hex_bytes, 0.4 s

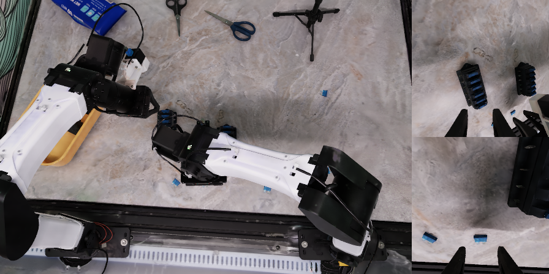R -26 806 160, 0 100 0, 100 0 1, 35. L -155 727 310, 42 89 17, 90 -38 -22, 27. Camera 845, -3 95 31, 100 3 0

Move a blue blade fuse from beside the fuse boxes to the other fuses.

8027FE7FD80780E7FA9977CE6066E49498795F6892
